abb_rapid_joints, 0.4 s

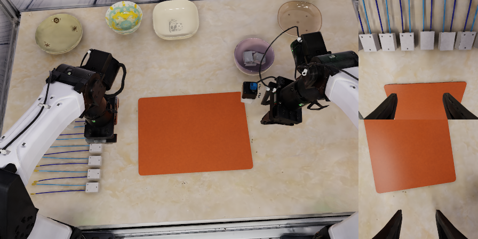R joints 11 100 76 -61 -24 -73, 322 -175 111, 3 41 -91, 100 -9 -1, 49. L joints -17 96 71 -67 0 -109, 280 220 100, 1 0 -100, 100 3 1, 60. Camera 6 12 853, 37 4 -93, 1 -100 -4
T_ROB_R: MoveAbsJ [11.0,100.2,76.0,-61.0,-23.6,-73.1], vmax, fine, tool0;
T_ROB_R: g_MoveTo 49.3;
T_ROB_L: MoveAbsJ [-16.5,95.5,71.4,-67.1,-0.2,-109.2], vmax, fine, tool0;
T_ROB_L: g_MoveTo 59.8;

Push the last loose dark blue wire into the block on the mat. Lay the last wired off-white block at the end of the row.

T_ROB_R: g_MoveTo 49.6;
T_ROB_L: MoveAbsJ [-16.7,99.7,78.2,-70.4,-0.3,-109.4], vmax, fine, tool0;
T_ROB_L: g_MoveTo 60.0;
